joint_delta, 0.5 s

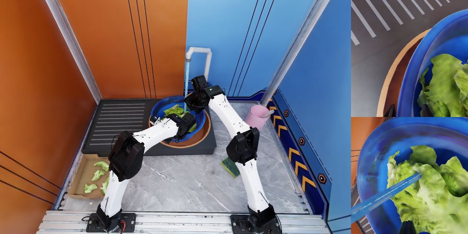R joints 26 139 146 -63 -8 72, 525 -33 187, 45 36 -82, -57 -60 -57, 0. L joints -42 122 102 -65 -45 -101, 398 109 128, 51 49 -71, 81 -54 22, 28. Camera -121 31 860, 65 1 -76, 1 -100 0

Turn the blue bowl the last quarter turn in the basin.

R500501501495500498500 L501499505492497503481
